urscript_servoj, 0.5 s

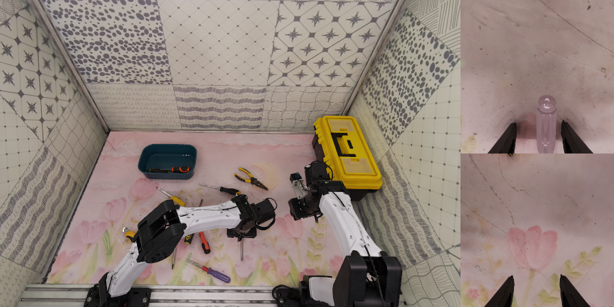R joints 0 75 57 -59 -3 -16, 257 -295 113, 22 6 -97, 26 -97 0, 50. L joints -65 130 102 -57 -13 -63, 224 -90 14, 22 2 -98, -2 -100 -2, 48. Camera -119 -42 902, 63 -1 -78, 0 -100 1
servoj([-0.0059, 1.3100, 0.9910, -1.0215, -0.0581, -0.2744]) # right
rq_move(117) # right
servoj([-1.1334, 2.2722, 1.7766, -0.9955, -0.2332, -1.1061]) # left
rq_move(122) # left

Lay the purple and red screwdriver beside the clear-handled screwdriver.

servoj([-1.1566, 2.1064, 1.7844, -1.0538, -0.2270, -0.9186]) # left
rq_move(123) # left
